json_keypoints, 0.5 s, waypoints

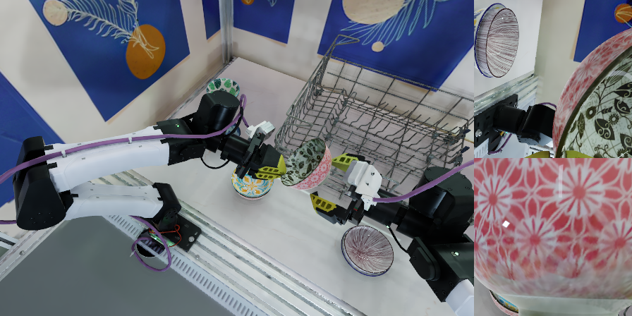R 195 -16 255, 12 97 -23, 94 -4 34, 76. L 183 72 231, 20 -94 -29, 16 -26 95, 4. Camera -119 -10 707, 48 31 -82, 54 -84 -1
{"right": {"points": [180.0, -132.0, 282.4, 149.6, -14.3, 238.6, 239.7, -18.0, 270.9]}, "left": {"points": [159.4, 184.1, 265.2, 184.7, 68.4, 242.2, 180.9, 74.6, 219.4]}}

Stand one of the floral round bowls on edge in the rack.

{"right": {"points": [182.9, -128.3, 274.4, 157.3, -9.2, 231.7, 246.2, -16.4, 263.7]}, "left": {"points": [158.5, 184.0, 264.9, 184.4, 69.0, 240.4, 181.2, 74.0, 221.3]}}
